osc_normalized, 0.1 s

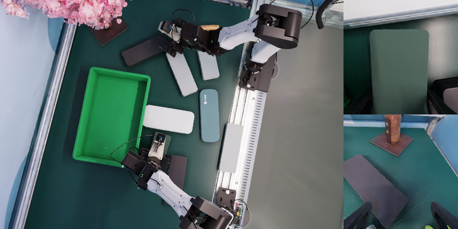R 370 -333 76, 82 -21 -53, -19 -98 10, 92. L 303 134 21, -2 -34 -94, -100 7 0, 76. Camera 250 88 1191, 3 -10 -99, -98 -22 0

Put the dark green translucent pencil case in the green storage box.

[0.000, 0.000, 0.000, 0.000, 0.000, 0.000, -1.00, -0.002, -0.003, 0.000, -0.006, 0.002, -0.002, -0.25]
